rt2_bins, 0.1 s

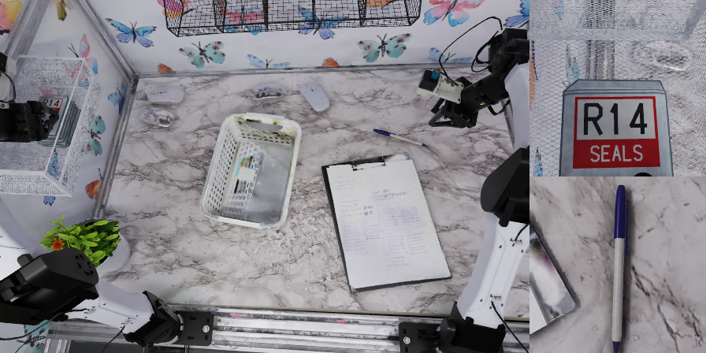R 488 -312 128, 15 45 -88, 94 -33 -1, 35. L 350 502 361, 67 7 -74, 1 -100 -8, 65. Camera 0 -5 854, 41 12 -90, 5 -99 -11

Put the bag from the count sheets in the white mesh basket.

0 128 128 128 128 128 128 157 116 129 138 122 121 130 80
